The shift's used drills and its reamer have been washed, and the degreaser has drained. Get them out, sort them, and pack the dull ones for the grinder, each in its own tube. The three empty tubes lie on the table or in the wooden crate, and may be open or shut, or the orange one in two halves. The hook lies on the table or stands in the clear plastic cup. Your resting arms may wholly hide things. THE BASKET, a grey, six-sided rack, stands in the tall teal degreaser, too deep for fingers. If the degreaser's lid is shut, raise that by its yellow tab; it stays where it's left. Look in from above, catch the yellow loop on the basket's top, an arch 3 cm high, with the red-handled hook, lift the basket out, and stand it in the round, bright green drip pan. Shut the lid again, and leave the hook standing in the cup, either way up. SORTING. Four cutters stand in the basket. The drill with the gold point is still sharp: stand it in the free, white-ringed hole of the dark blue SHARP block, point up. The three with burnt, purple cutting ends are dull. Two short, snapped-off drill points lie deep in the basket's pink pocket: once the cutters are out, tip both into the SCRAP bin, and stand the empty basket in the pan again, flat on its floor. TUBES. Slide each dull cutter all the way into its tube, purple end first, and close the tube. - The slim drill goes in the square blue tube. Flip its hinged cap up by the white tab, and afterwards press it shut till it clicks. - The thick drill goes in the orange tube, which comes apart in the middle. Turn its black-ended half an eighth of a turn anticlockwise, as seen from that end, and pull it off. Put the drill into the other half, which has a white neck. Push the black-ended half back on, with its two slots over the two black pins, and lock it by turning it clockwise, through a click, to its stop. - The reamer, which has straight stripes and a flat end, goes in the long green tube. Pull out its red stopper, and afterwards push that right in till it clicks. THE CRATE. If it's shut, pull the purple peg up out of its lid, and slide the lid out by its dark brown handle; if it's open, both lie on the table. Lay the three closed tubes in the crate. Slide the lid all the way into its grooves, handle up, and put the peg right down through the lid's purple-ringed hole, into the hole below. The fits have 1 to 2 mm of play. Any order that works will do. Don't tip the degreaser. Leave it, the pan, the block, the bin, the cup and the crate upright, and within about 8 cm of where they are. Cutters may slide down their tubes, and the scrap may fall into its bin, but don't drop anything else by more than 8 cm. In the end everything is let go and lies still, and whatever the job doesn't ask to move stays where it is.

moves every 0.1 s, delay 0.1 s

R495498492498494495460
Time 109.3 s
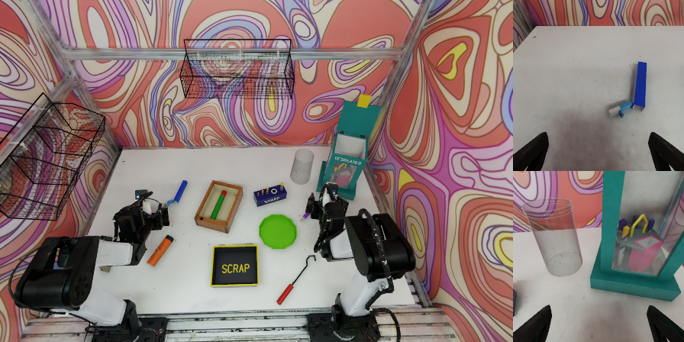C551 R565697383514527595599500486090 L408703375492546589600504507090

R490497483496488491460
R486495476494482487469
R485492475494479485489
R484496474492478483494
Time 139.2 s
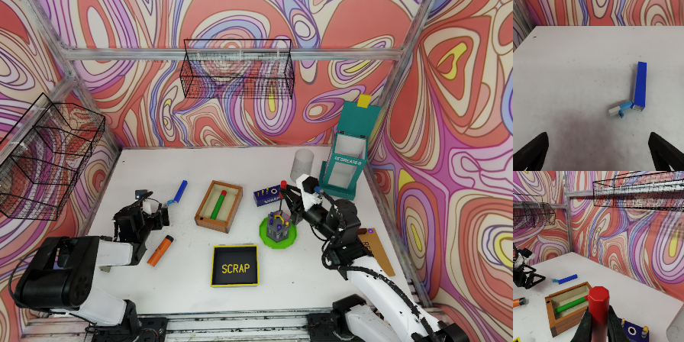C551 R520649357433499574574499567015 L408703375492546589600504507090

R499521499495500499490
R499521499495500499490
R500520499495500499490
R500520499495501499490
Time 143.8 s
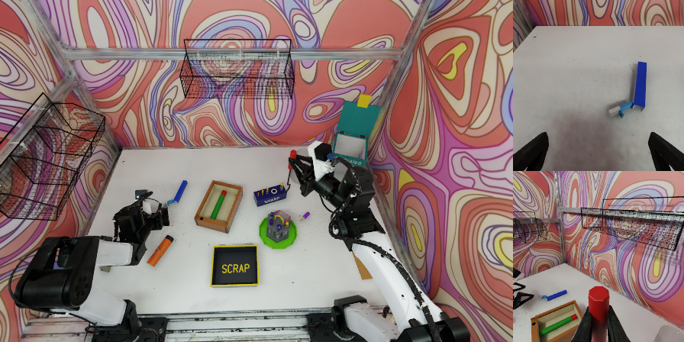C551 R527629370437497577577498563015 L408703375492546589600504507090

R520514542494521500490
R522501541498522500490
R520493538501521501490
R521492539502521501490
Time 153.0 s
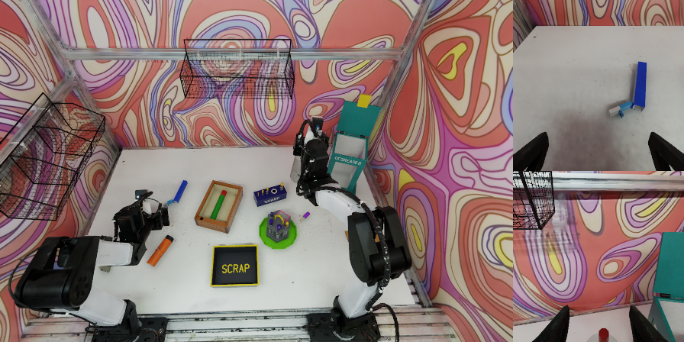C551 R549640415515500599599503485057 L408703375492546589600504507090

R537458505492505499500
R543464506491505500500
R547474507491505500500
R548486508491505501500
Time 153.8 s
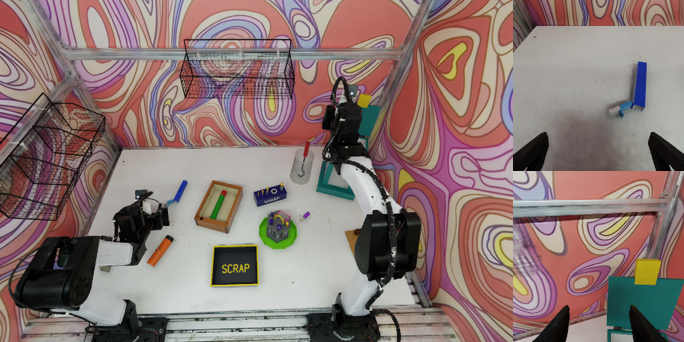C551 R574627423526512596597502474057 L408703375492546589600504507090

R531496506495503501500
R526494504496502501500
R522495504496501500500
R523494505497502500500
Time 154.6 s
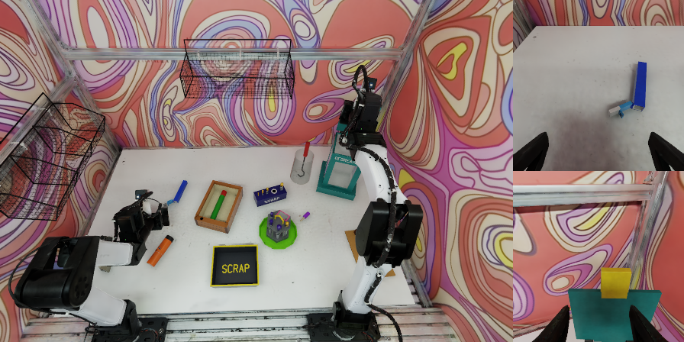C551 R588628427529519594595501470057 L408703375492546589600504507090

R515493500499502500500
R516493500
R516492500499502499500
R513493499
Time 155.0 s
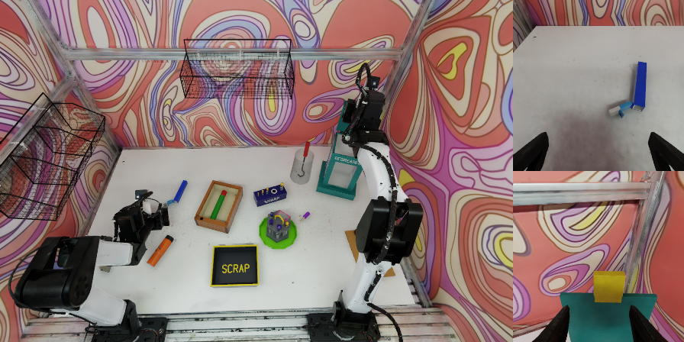C551 R590628428529521593595501470057 L408703375492546589600504507090

R510492498
R508492498
R507492498
R507491498
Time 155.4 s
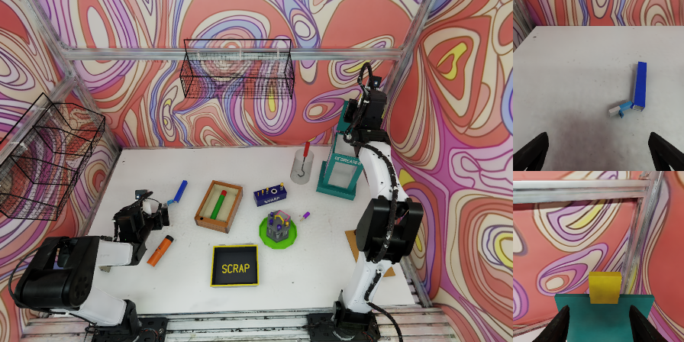C551 R591628428530521593595501469057 L408703375492546589600504507090

R507491497
R507492498
R505495498
R502498499
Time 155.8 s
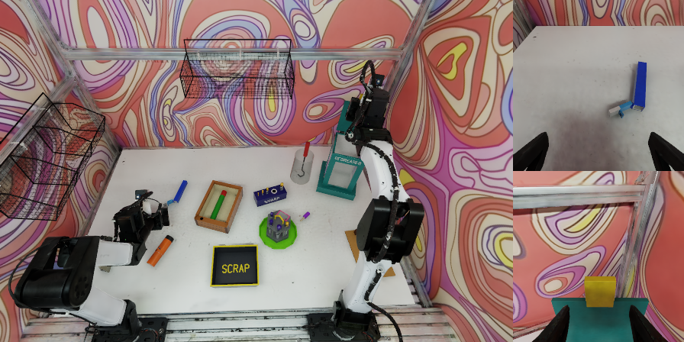C551 R593626428531521593595501468057 L408703375492546589600504507090

hold
hold
hold
hold
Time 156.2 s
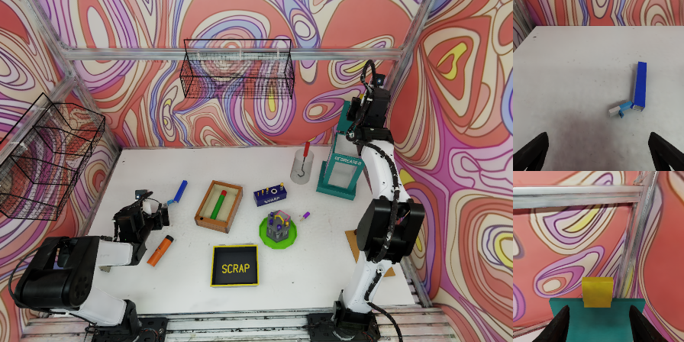C551 R593626428531521593595500468057 L408703375492546589600504507090

R502502510
R505504520
R508507528
R510513530
R507512519
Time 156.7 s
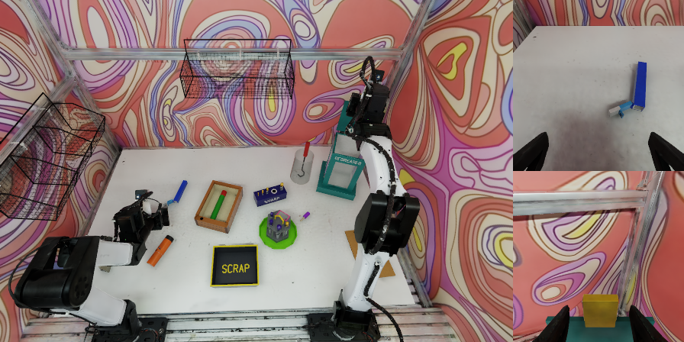C551 R594627436531520593595501469057 L408703375492546589600504507090

R504507509
R501502501
R500498499
hold
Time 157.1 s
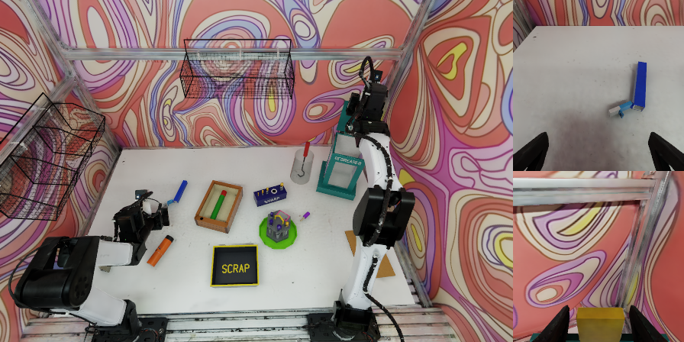C551 R595629438531521593595500469057 L408703375492546589600504507090

hold
R501499500500500500495
R500500500500500500495
R500500500500500500494
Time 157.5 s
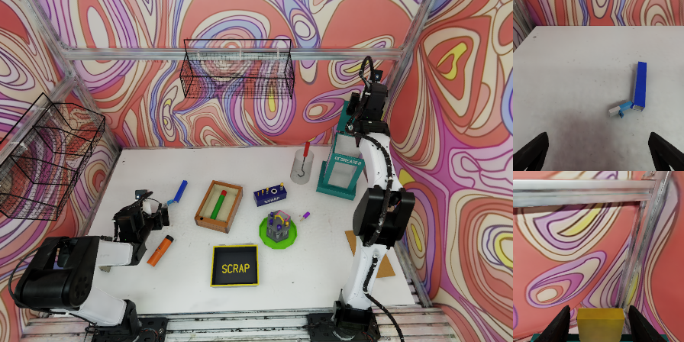C551 R595629438531521593595500469053 L408703375492546589600504507090

R500500500500501500494
R501499500500501500494
R500500500500501500494
R500500500500500500494
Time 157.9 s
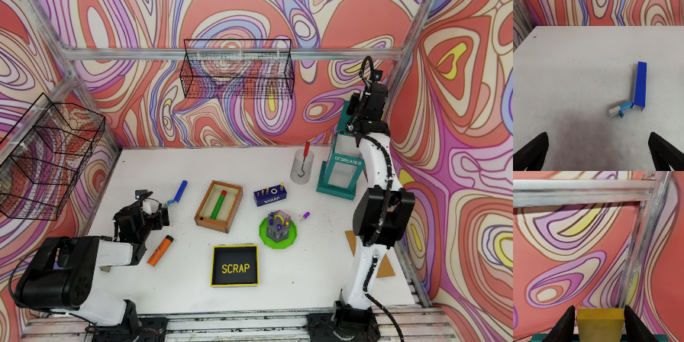C551 R595629438531521593595500469043 L408703375492546589600504507090

R500500500500500501494
R500500500500500500494
R500500500500500500494
R500499500500500500494
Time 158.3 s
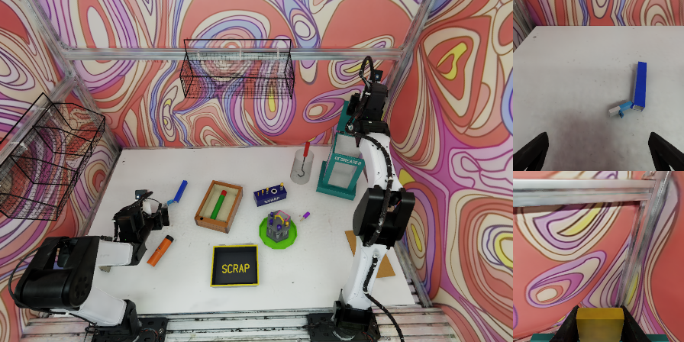C551 R596629438531521593595500468036 L408703375492546589600504507090

R499499500500500500494
R499499500500500500495
R499499500500500500495
R494499486500500501507
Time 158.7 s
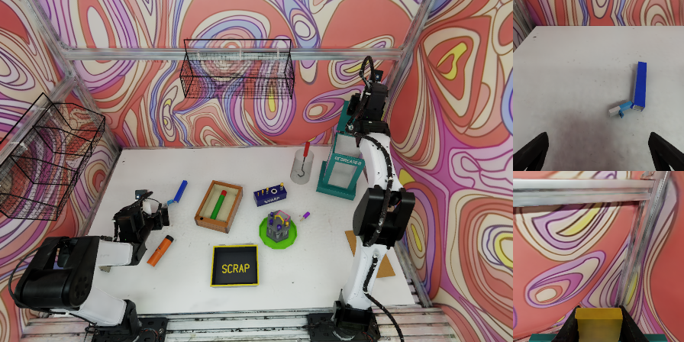C551 R596629438531521593595500468036 L408703375492546589600504507090

R489499472499500501500
R490499471
R490503462496501501500
R489506459496501501500
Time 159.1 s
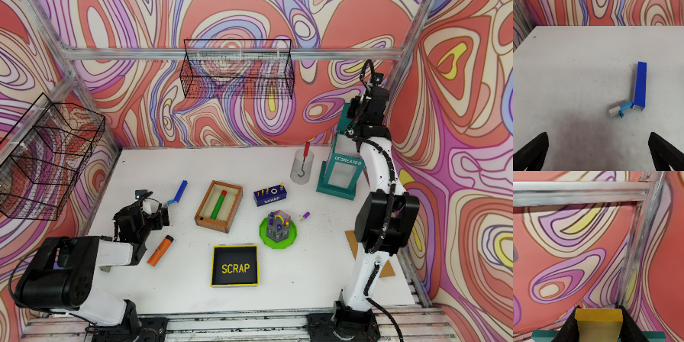C551 R593629431530521593595500469036 L408703375492546589600504507090

R490506463496501501500
R489511462496501502500
R489514461496501501500
R490514465497501501500
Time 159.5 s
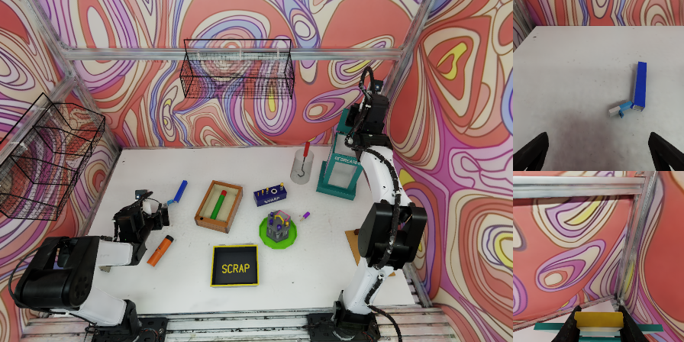C551 R590630422530522593595500469036 L408703375492546589600504507090

R490519464496502502500
R490522465497502501500
R492520469497501501500
R491526469496501502500
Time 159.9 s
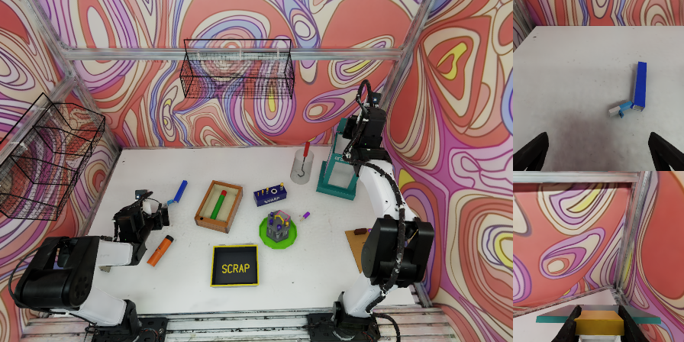C551 R587635412530524592595500469036 L408703375492546589600504507090

R491529470496501502500
R492527473496501501500
R493533474496501502500
R493537475497501501500
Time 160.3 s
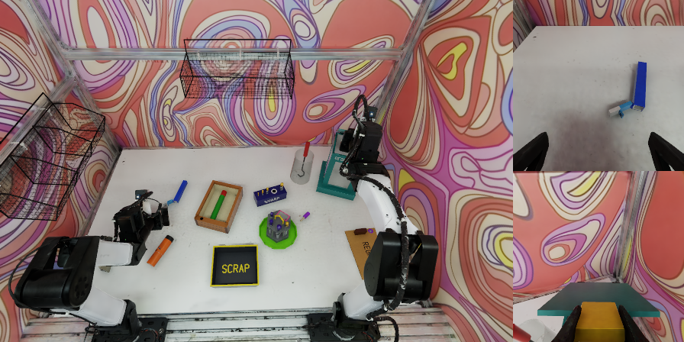C551 R585641406530525592595500469036 L408703375492546589600504507090

R494534478496501501500
R494539479495501502500
R495542482496501502500
R495541483495501502500
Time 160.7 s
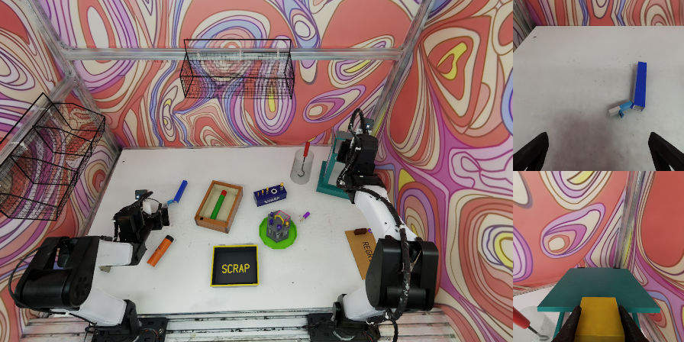C551 R584649401530525592595500469036 L408703375492546589600504507090

R496547485494501502500
R497548488495501502500
R497548489494501502500
R498551491493501502500
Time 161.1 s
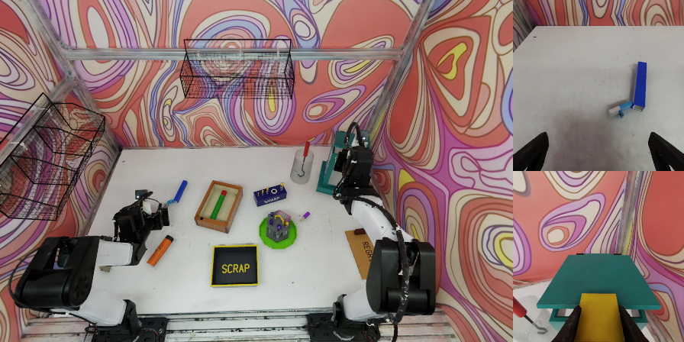C551 R583657399530525592595500469036 L408703375492546589600504507090

R499547493494501502500
R499549494493501502500
R499550494492501503500
R499542495493501502500
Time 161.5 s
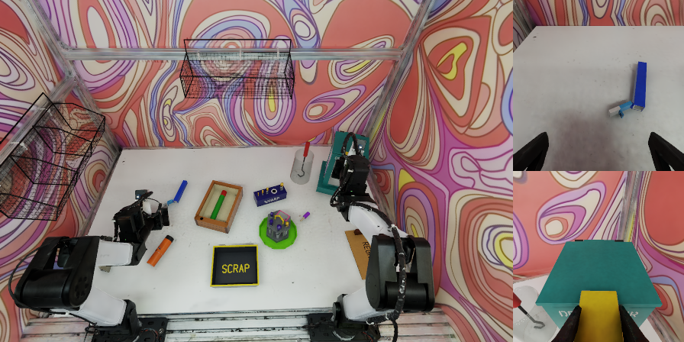C551 R583663398530524592595501469036 L408703375492546589600504507090

R499536495493501502500
R499536495492501503500
R499536495491501503500
R499536495491501503500
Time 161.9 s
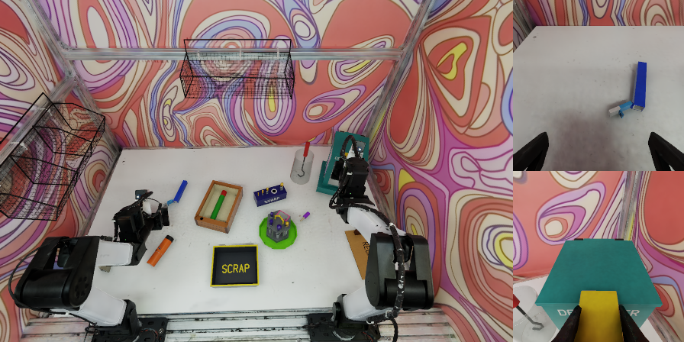C551 R583663398530523593595501469036 L408703375492546589600504507090

R499536495491501503500
R499536495491501503500
R499526495491501503500
R499516494491501503500
R499517495491501503500
R499517495491501503500
R499517494492501502500
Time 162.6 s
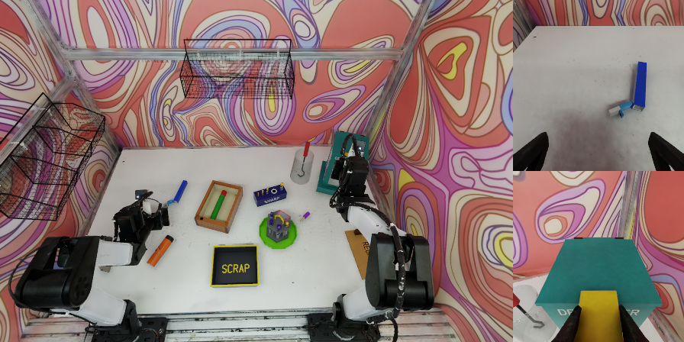C551 R583663398530525592595501468036 L408703375492546589600504507090

R499517494493500502500
R499517494494500501500
R499517495494500501500
R499517495494500501500
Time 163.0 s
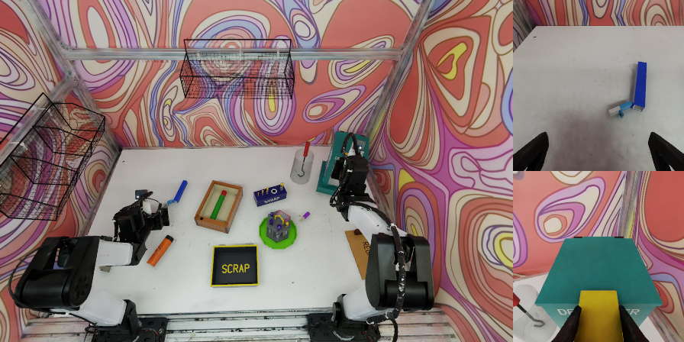C551 R583663398530526592595501468036 L408703375492546589600504507090

R499517495494500501500
R499516495494500501500
R499515495494500501500
R500515495495500501500
R499515495495500501500
R499514495495500501500
R499514495495500501500
R500514495495500501500
R500514495495500501500
R499514495495500501500
R499514495495500501500
R500514495495500501500
R500515495495500501522
R499514495495500501522
R500506498498500500514
R500480507508500499500
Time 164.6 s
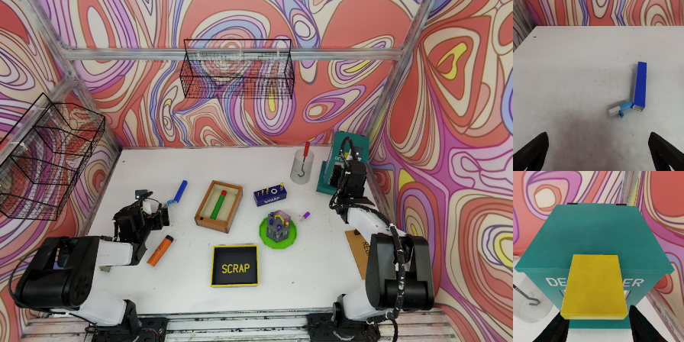C551 R582674394530541586595498468057 L408703375492546589600504507090

R501471511512500499500
R501471511512500499500
R495464499512499498500
R489460485511497497500
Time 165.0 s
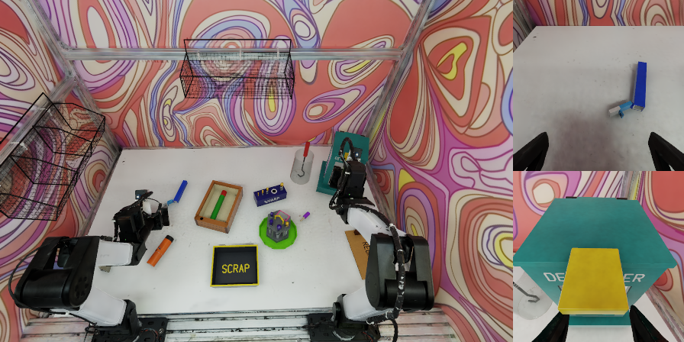C551 R582672395530538588595499468057 L408703375492546589600504507090

R487462478510496497500
R483477475503491495500
R481500478494485493500
R475518480487480491500
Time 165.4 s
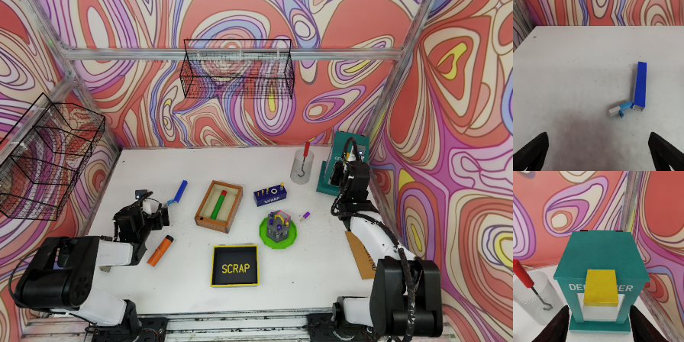C551 R578660389526529592596499474057 L408703375492546589600504507090

R471523480484477490500
R470522479484475490500
R470520478485474490500
R470518478485474490495
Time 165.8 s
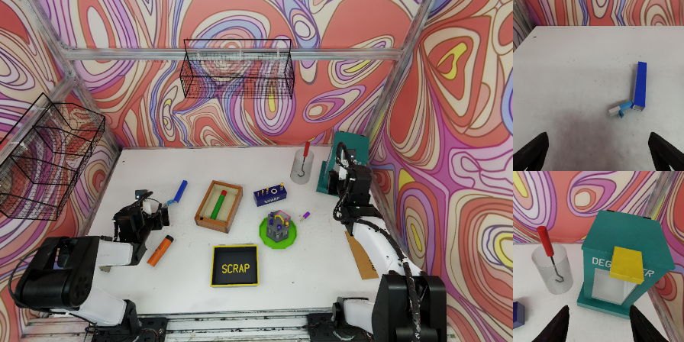C551 R570666384508541591599489496057 L408703375492546589600504507090

R469517478486473490495
R469514478486473490494
R470509479487473490494
R470507479488473491494
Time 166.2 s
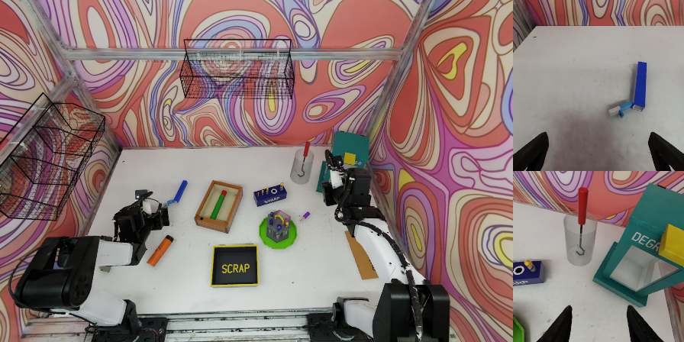C551 R563672378492556583596483521049 L408703375492546589600504507090

R469508478488473491494
R468511476487472491494
R468513476487472491494
R469514476486472491494
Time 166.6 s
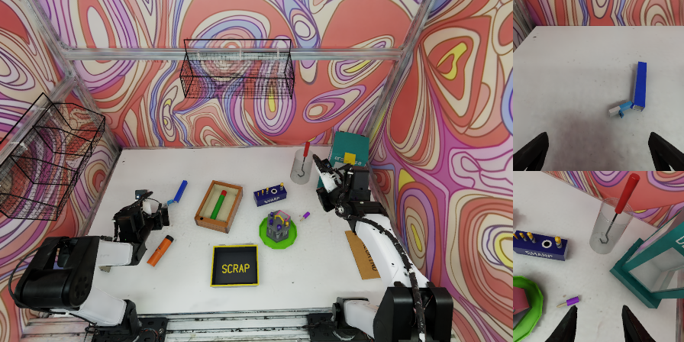C551 R555673373479566572587479545041 L408703375492546589600504507090

R469517475485472492494
R469517474485472492494
R470516474485473492494
R470515473485473492494
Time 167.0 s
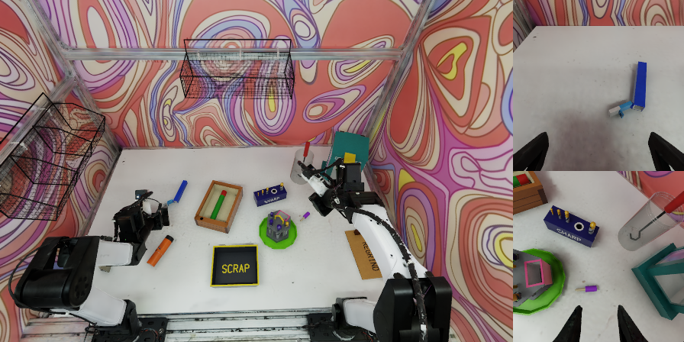C551 R547677367469577556571480567032 L408703375492546589600504507090

R471515473485473493494
R473515472485473493494
R473515471485473493494
R475514471486475493500
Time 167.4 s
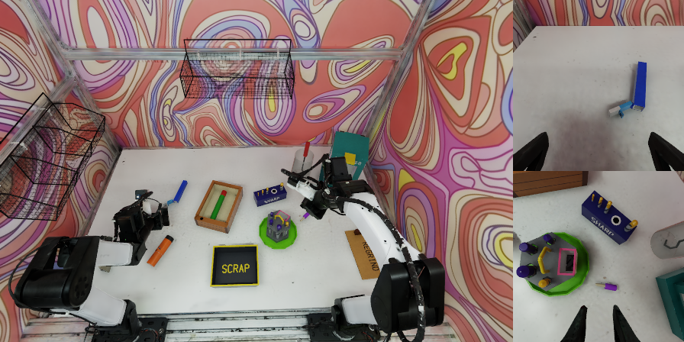C551 R538681361465587534548486586023 L408703375492546589600504507090

R478512473487477494500
R482510476488481495500
R489507482491487497500
R491506483492489498500
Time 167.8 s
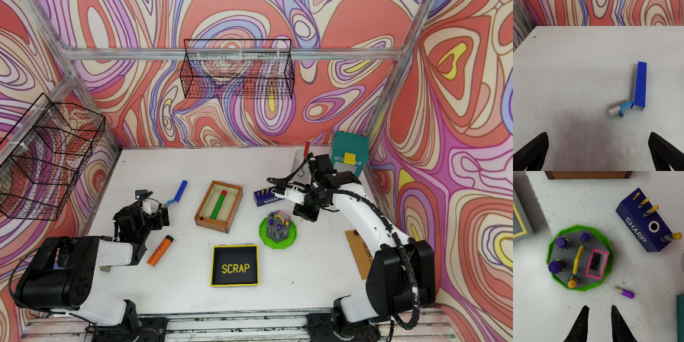C551 R533683357465591520533492594022 L408703375492546589600504507090

R492506484493490498500
R491506485493489498500
R491506486493489498500
R492505486493490498500
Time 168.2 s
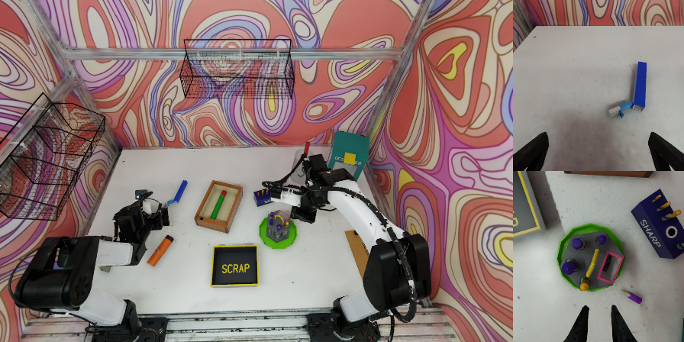C551 R531685355466593514526495597022 L408703375492546589600504507090

R492505486493490498500
R493504487494492499500
R496503489495494499500
R498503491496496500500
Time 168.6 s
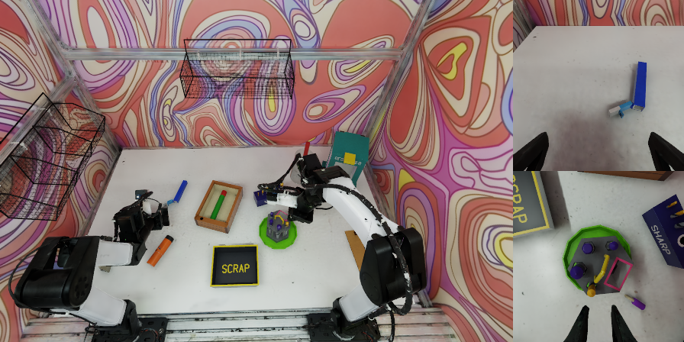C551 R529685354466594510521497598022 L408703375492546589600504507090

R498502492496497500500
R498502493497497500500
R498502493497497500500
R498501493497497500500
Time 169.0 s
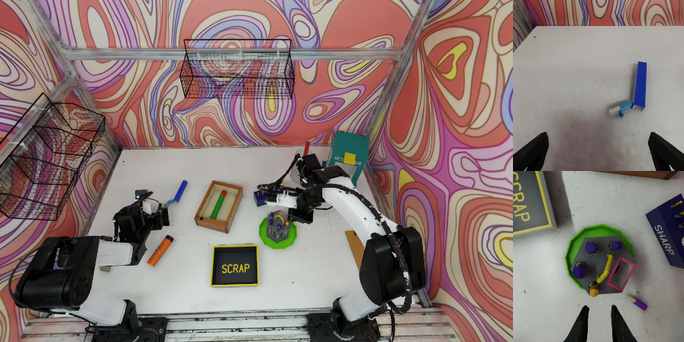C551 R529685353467594508520498598022 L408703375492546589600504507090

R499501495
R499500497
R499500498
hold
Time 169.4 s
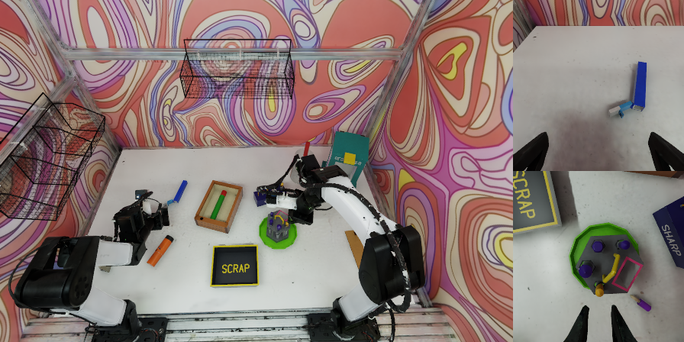C551 R529686352467594506518500598022 L408703375492546589600504507090

hold
hold
hold
hold
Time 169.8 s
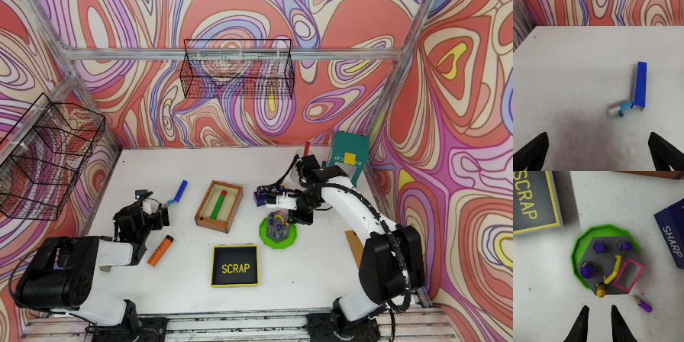C551 R528686352466594506517500598022 L408703375492546589600504507090

R498508502
R497515502
R497521502
R497522501
R498519501
R499516502
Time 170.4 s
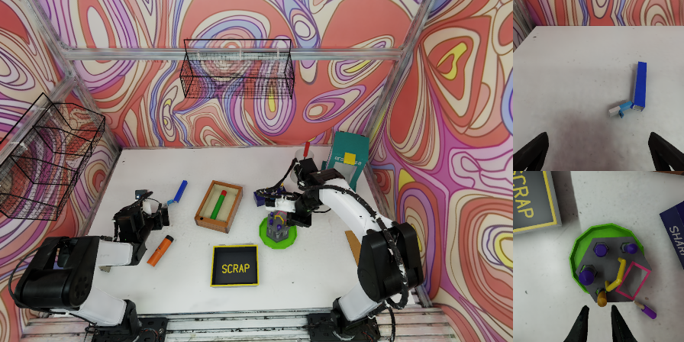C551 R528690352467594505517501599022 L408703375492546589600504507090

R499515501
R500516500
R500516500
R500516500
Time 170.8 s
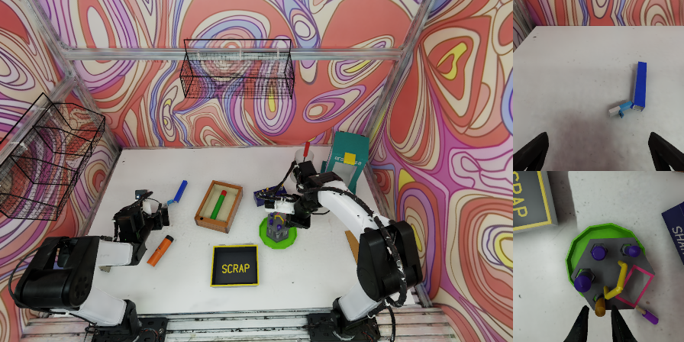C551 R528693352466594505517500599022 L408703375492546589600504507090

R500513500
R500510500
R500507499
R500507499
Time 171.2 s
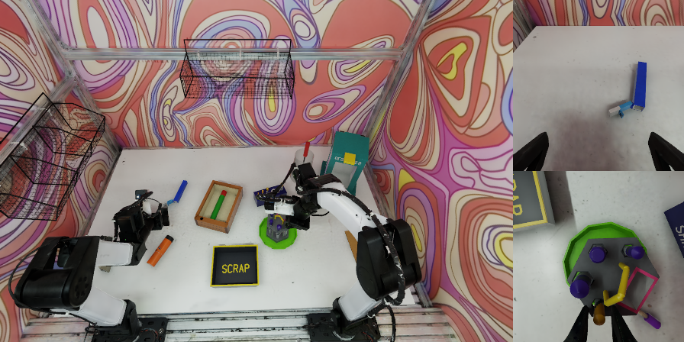C551 R528695353466594506517500599022 L408703375492546589600504507090

R500507498
R501507497
R501506498
R500503499499501500478
